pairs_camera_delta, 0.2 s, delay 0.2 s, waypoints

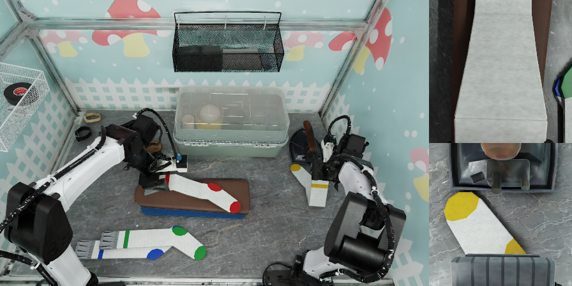R 371 99 895, 3 13 99, 100 7 -4, 57. L -154 120 808, 39 57 73, 3 78 -62, 55. Camera 871, 2 -61 -79

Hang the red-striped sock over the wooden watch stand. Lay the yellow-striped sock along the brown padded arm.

R: position x=-4 y=+3 z=-11 rotation rx=-0.8 ry=-0.9 rz=-0.4 grip=-41 | L: position x=-1 y=-7 z=-15 rotation rx=+0.8 ry=+2.0 rz=-0.2 grip=-41
